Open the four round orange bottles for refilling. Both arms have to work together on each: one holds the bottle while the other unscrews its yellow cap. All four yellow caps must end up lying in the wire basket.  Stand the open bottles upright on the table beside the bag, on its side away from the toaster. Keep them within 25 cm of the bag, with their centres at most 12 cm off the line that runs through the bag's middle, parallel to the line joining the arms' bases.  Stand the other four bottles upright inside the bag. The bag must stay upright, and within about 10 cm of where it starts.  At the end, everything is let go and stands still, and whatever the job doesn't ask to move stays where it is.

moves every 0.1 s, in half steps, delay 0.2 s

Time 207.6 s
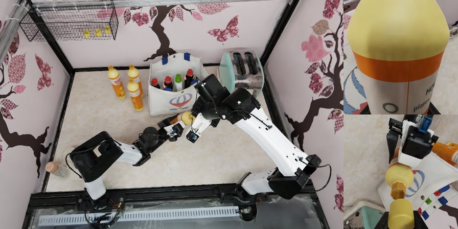C560 R518670347469587538419454538027 L506704361571507570558551436046

R498494494
R498494497
hold
hold
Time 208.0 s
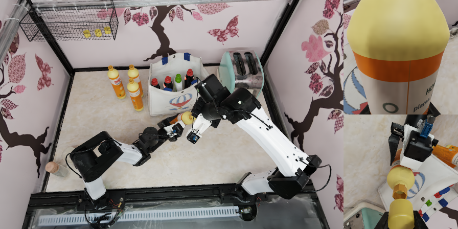C560 R517670346467587536419454537027 L506704361571507570558550436046

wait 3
R480484507504512522490 L490506503494500492490
R461468512505524544490 L480514507486498485490
R435458514500536570490 L462506509469494466490
R418454514493544588490 L445498514455490451490
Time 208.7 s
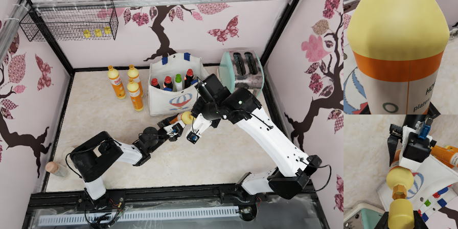C560 R516668346463585538423449539027 L506704361571505570560548436046

R405458517482544599490 L422490516450486440490
R396458521472540606490 L408476517452482436490
R392460524460534610490 L381466522466476445490
R392458524453528611490 L363462528482472456490
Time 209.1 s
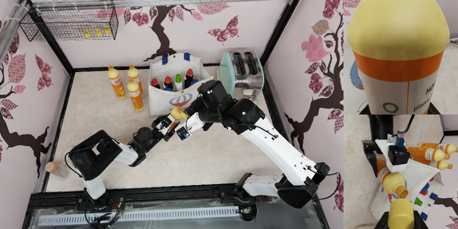C560 R505666346441569543456429555027 L494708364565508575574517435046

R393456521444520608490 L353476534492470473490
R397452520438516607490 L351496535496470488490
R403452521432508602490 L353510538498470497490
R410460520426502598490 L355512540498468501490
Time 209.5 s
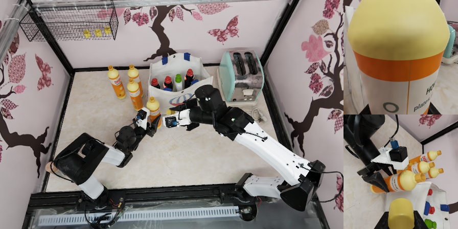C560 R491666348420547537497436577027 L469705372549505587587499451046

R428462514434496582490 L359506546500468503490
R448460507443494571490 L363506554501470504490
R458452507451494562490 L379510566501472504490
R463454508455492557490 L395512580501472504490
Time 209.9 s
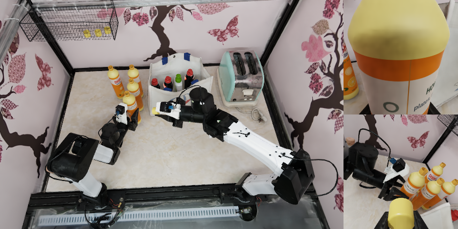C560 R478666349406525525516469594027 L443707380527506596596498473046

R467466510461492547490 L428508587501476504490
R474474509463492541490 L449504586501480504490
R488478507476494528490 L470514573500484503490
R498480507486498521490 L477532560495484504490
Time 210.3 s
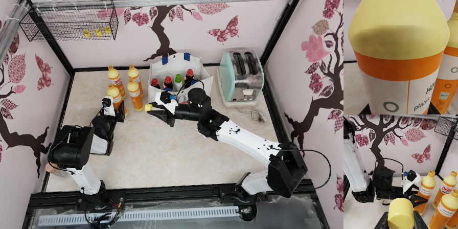C560 R472662350402509517517493598027 L428708393512505599599499488046

R502486506492500513490 L483550533492488503490
R503494508496502508490 L486550515492492503490
R504500509498502507490 L493562500485496504490
R506502511499504506490 L494580492475498504490
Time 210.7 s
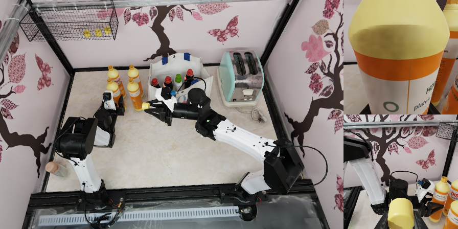C560 R471660349401504515515500599027 L426713400506507600600499494046

R504504509 L497578492474498505490
R503504508 L497576492472498503490
R503502508 L497576492471498504490
R501502504 L496576491471498504490
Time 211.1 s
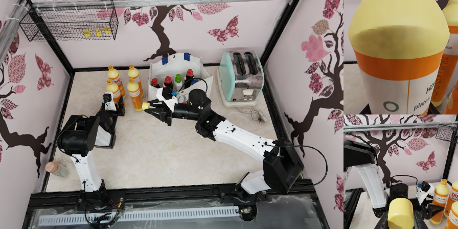C560 R471660350401502515515500599027 L425714400506505600600499494046

R501502504 L496576491471498504490
L496576491471498504490
L497540500482498503530
L498504507497498502530
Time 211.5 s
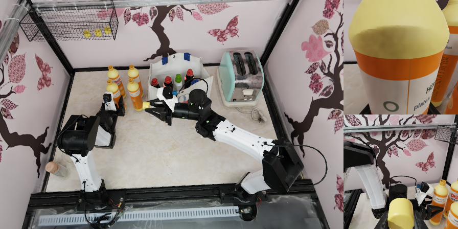C560 R471659350401501515515500599027 L425714400506505600600499495046

L498504507497500502526
L501510504494502502500
L502526486484502502500
L501532472478502504500
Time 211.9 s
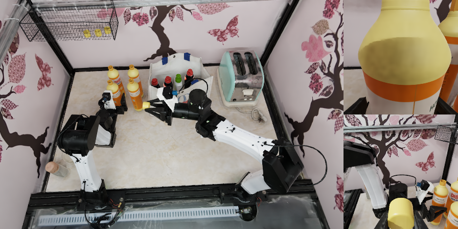C560 R471659350401501515515500599027 L425709401504499600600499496075

L500526447472502503500
L499520428468502504500
L499520418465502504500
L499530418461502505500
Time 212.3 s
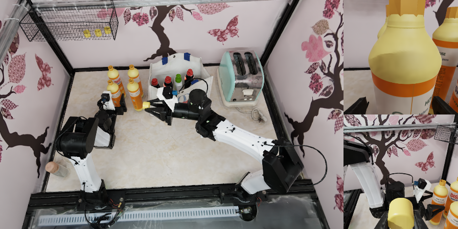C560 R471659350401501516516500599027 L425706396504500600600499496075

L499554443461502505500
L501570464461502505500
L503584480462502503500
L502582483465502504500
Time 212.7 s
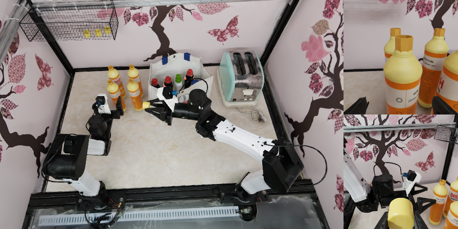C560 R471660350401501516516500599027 L424699388504501600600499496075

L501572482468502504500
L501568482470502503500
L502562483472504503500
L504544489480504503500
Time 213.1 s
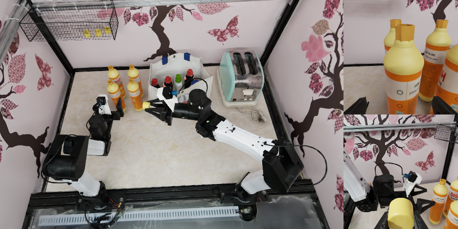C560 R471660350401501516516501599027 L424704387504508600600499496075

L502528493487502502500
L502518496491502502500
L503512498
L502506499
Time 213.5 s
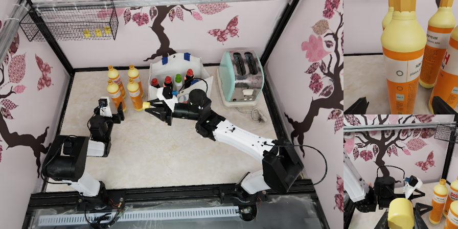C560 R471660350401501516516501599027 L424709386504515599600500496075

hold
hold
hold
hold
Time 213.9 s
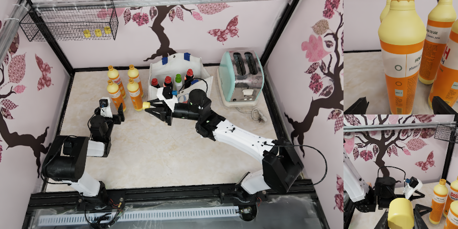C560 R471660350401501516516501599027 L424710386505517598600500495075

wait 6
L507470482503504490500
L513444465504508482500
L537420439501522454500
L556418428493534430500
L570438420477546412500
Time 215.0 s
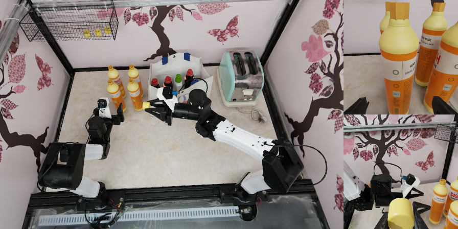C560 R471660350401501516516501599027 L426700381509510599599495491075

L579460418460554405500
L583474417445558401475
L584474419438560401475
L581458421432560403487
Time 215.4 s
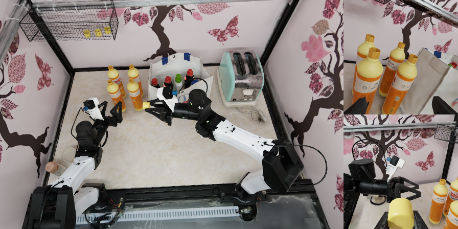C560 R471660350401501516516501599027 L435683368535503594585456469063

L578442424430558407500
L576434428428556414500
L573434430427556420500
L564442439431550432500
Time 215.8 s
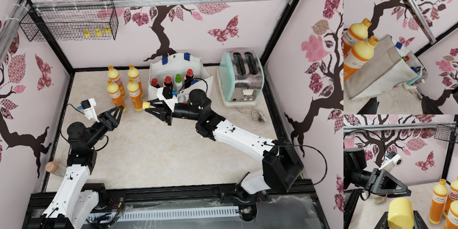C560 R471660350401501516516501599027 L446673356562503579547419466051

L560444447437546443500
L553446455443540455500
L553448460450536460500
L550462477461526472500
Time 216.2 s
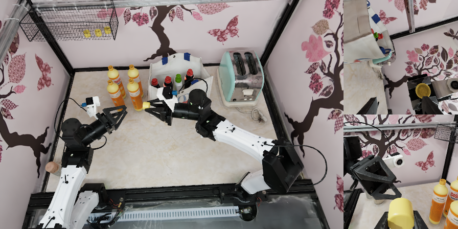C560 R471660350401501516516501599027 L455664349578501562514402484051

L549478495467518480500
L534486505478510487500
L514486509487502492500
L503488510492498496500
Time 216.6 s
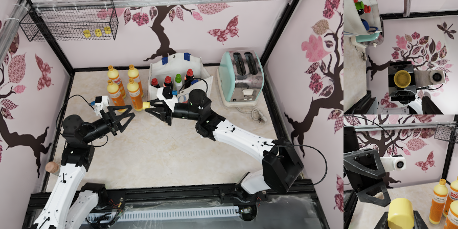C560 R471660350401501516516501599027 L463660345586500551502400497051

L499484506
L499484506
L499484506
L501488504
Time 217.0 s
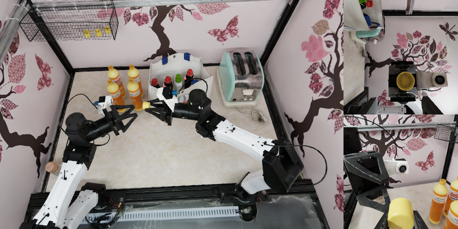C560 R471660350401501516516501599027 L463660345586501551501400500051

L499496506
L499504506
L500504503
hold
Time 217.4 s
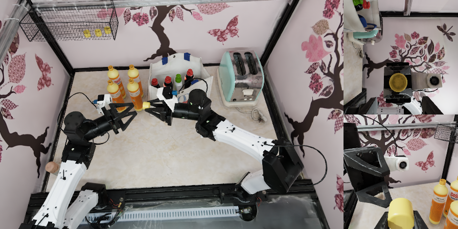C560 R471660350401501516516501599027 L463658346586500551500400500051

hold
hold
hold
L519498506
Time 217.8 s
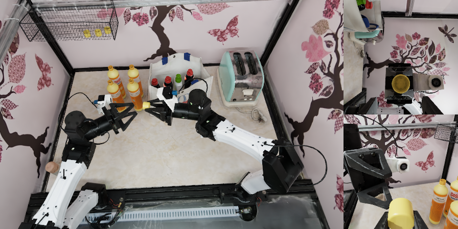C560 R471660350401501516516501599027 L463659346586501552500400501051

L536500511
L546500518
L540498527
L530490530506494498500
L525486526509494498500
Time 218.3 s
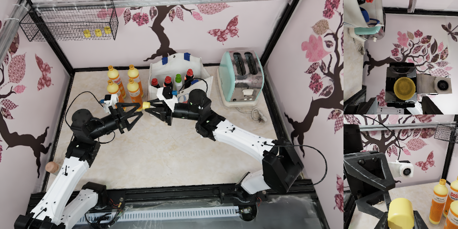C560 R471660350401501516516501599027 L470660348587503549501400505051

L512484516509494498492
L506484508509496498492
L501486504508496497495
L501488502508498497500
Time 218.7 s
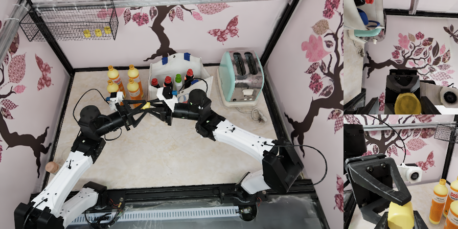C560 R471660350401501516516501599027 L472660351586503551501400504043

L501488502506500498500
L502490499506500498500
L502494499504500499492
L502496499504500499492
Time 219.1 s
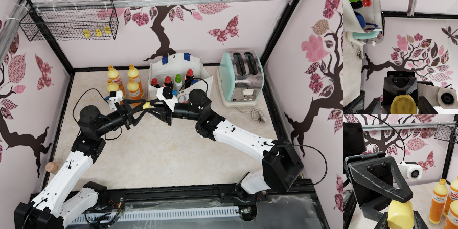C560 R471660350401501516516501599027 L472659351585502552501400503043

hold
hold
L500504500
L500506500
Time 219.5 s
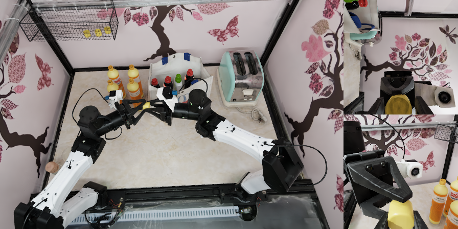C560 R471660350401501516516501599027 L473658351585500552500400500035

L500506500498500501465
L500506500498500501465
L500504500498502501473
L500504500498500501473
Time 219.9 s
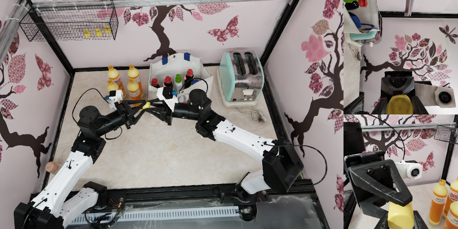C560 R471659350401501516516500599027 L473658351585500552500400501027

L500504500498500501473
R500502500499500498519 L500504500
R500502500499500498519 L500504500
R500502500499500498517 L500504500
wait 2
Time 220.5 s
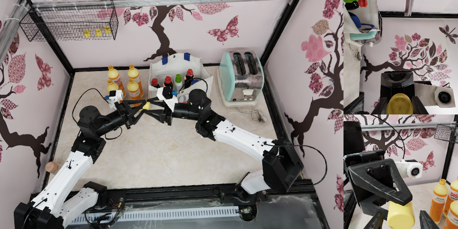C560 R471660350401502516516501599045 L473658351585500552500400501027

hold
R514490492501498502500 L487502502
R528484487502498503500 L474500505
R538484481 L448492517509494506490
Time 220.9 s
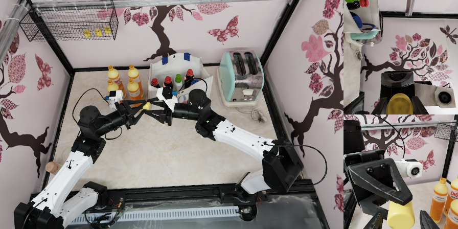C560 R471660350401502516516501599045 L473659351585501552500400502027

R544484475502496503500 L432484526517490510490
R552494469501494502500 L415464547532476523490
R557502469500492500500 L405442564545468533490
R572512469499494498500 L396426581555458546490
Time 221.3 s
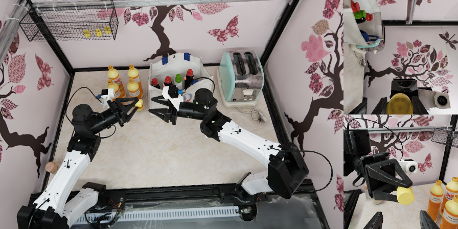C560 R477656349401499517517499599045 L462659356580502560505400497027

R577512467499492498500 L390430590557452555490
R570520477496496498500 L387438596553446563490
R557526489495496496500 L382440599549442568490
R531528492494496495500 L376438601544440575490
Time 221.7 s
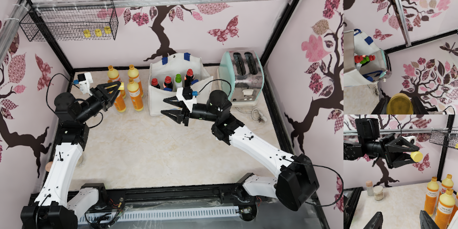C560 R490656348402499518518498598045 L445647370564500577531408475027

R514526489492496496500 L373436601539438578490
R504520485495494496500 L372438602533436580490
R502516483496494498500 L370440600527436582490
R502514486 L366442601519434586490
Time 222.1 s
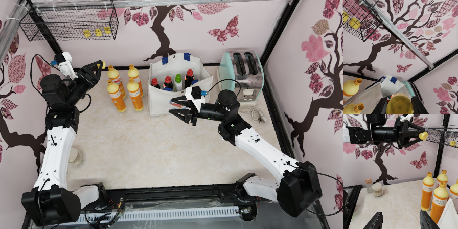C560 R494658349402500518518500598045 L427636387539500592568432472027

R502514486 L365442600512434586490
R502510489 L370446593506436581490
R501504492 L378452587501440577490
L396466581495448564490
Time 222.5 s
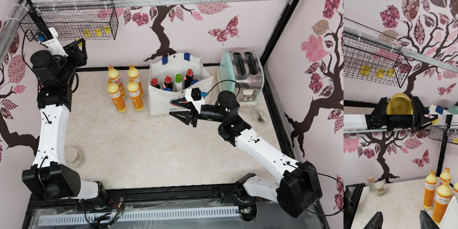C560 R494659348401501516516501599045 L410625404510499600594468491027

L411476577491456552490
L436492568490470533490
L456502561492480519490
L472510549493488510490
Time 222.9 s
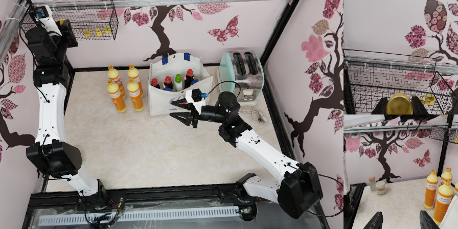C560 R494659347401501516516501599045 L397618418489498599599495511027

L483510543495492504490
L487508540
L489506538
L490508540500498500490
